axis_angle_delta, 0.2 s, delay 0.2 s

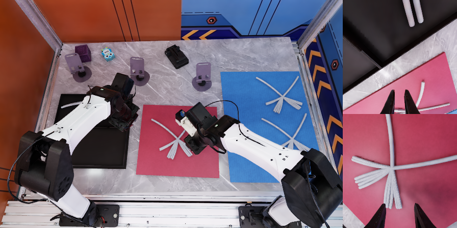R 254 -51 60, 13 29 -95, 70 -71 -12, 40. L 330 178 66, 9 -13 -99, 82 -56 15, 14. Camera 18 4 863, 40 3 -92, 1 -100 -2

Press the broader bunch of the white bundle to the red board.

right position: 0.8 -0.6 1.2; rotation: 0.91 -0.25 0.34 10.1; gripper: 2.7
left position: -3.4 -5.9 0.9; rotation: -0.35 -0.39 -0.85 17.1; gripper: 0.9
